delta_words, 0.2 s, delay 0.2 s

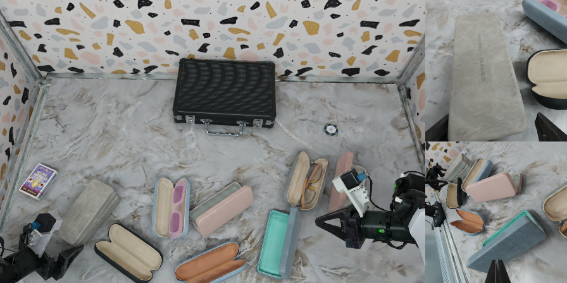R 235 786 247, -81 54 23, 56 60 57, 0. L -350 874 235, 51 58 63, 79 -4 -61, 84. Camera 933, 0 87 50, 100 0 0

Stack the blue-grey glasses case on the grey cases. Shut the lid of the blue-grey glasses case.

R right 0 L right 15 up 65 near 36 tipnear 20 ccw 3 open 8
